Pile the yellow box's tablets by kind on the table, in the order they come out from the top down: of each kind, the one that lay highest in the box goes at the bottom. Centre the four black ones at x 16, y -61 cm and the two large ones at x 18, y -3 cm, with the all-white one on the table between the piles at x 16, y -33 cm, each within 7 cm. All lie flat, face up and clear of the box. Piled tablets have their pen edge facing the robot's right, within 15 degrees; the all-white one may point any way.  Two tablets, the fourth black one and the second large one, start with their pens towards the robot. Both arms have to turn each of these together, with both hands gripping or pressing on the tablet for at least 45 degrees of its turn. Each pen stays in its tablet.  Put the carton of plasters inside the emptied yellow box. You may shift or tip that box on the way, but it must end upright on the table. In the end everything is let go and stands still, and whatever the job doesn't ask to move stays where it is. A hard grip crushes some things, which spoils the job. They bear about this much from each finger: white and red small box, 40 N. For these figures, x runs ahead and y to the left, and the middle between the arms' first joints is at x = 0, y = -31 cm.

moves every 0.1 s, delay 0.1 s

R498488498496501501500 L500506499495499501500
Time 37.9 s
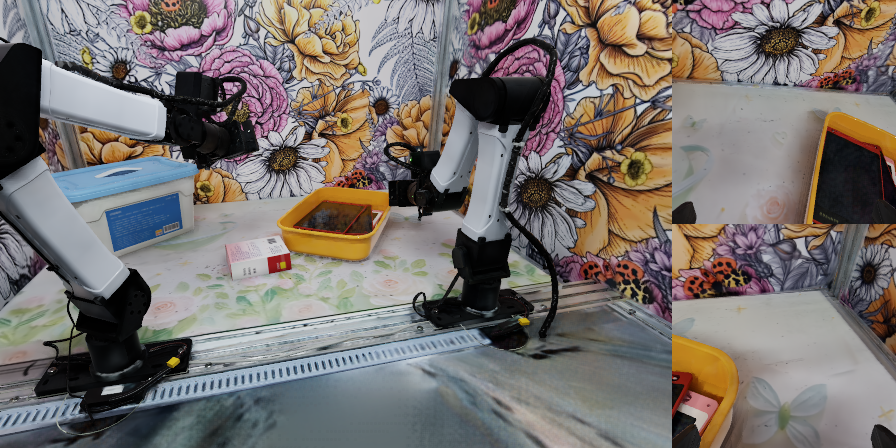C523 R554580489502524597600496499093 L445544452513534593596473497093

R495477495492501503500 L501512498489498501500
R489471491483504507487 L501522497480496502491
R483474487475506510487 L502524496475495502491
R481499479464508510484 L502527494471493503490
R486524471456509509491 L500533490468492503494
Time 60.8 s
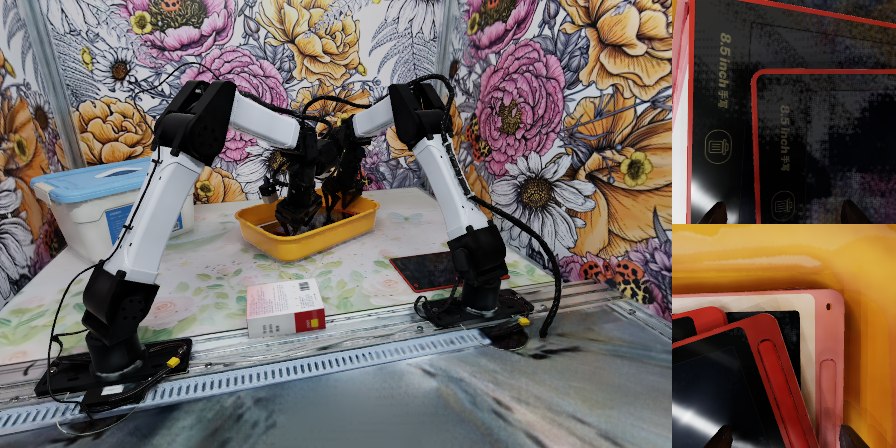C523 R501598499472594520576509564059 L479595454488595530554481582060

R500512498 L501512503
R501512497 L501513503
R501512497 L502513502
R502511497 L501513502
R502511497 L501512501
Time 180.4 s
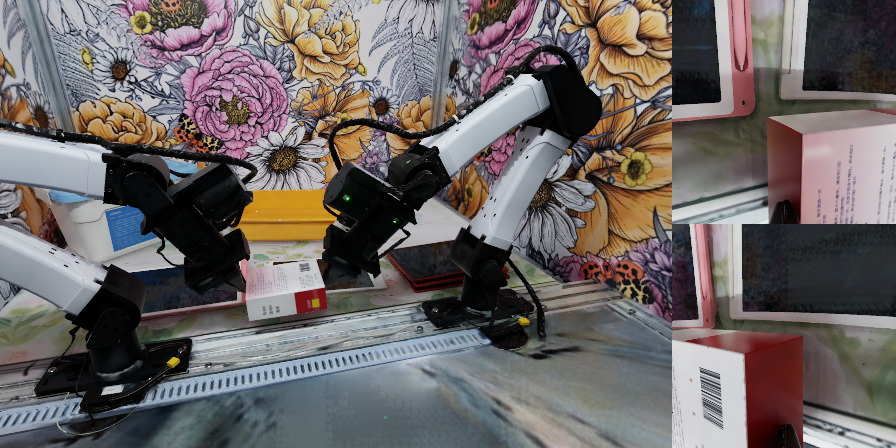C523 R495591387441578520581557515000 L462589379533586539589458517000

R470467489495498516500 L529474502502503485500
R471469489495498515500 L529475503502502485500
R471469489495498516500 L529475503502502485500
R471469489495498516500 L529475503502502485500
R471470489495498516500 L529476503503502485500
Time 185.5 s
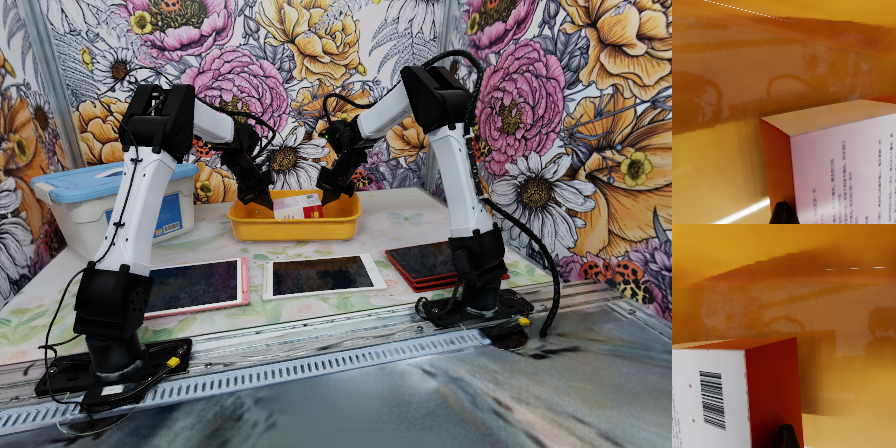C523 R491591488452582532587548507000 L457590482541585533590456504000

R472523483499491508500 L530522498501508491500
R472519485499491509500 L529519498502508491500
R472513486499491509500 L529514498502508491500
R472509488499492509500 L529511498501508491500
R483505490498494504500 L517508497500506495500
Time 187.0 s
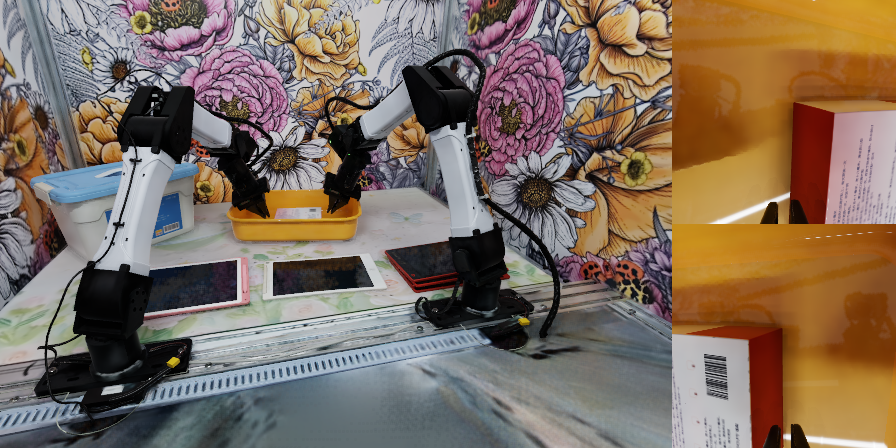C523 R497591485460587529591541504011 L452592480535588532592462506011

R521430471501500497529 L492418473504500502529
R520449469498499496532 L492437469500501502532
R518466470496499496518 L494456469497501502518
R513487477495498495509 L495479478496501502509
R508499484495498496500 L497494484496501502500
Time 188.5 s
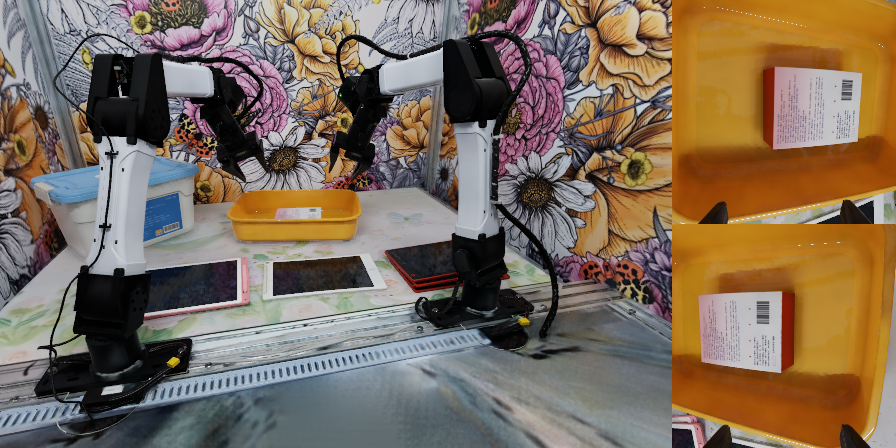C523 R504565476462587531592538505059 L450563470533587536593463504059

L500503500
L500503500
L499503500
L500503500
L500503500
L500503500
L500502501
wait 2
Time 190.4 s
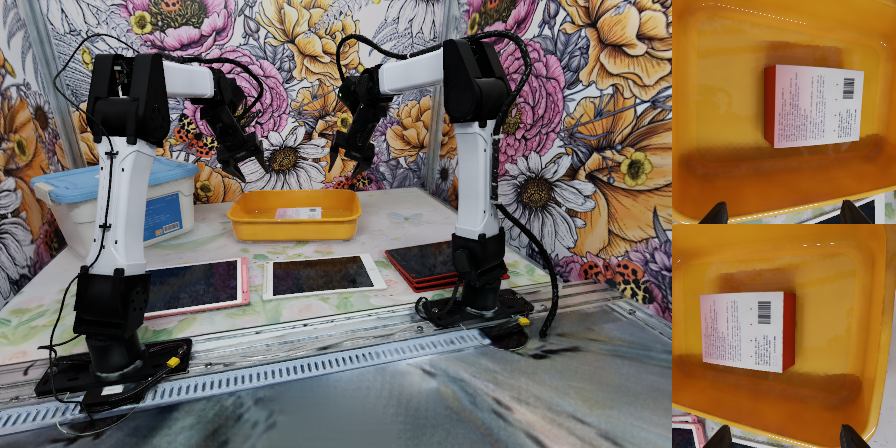C523 R504565476462587531592538506059 L450563470533588535593463504059

done
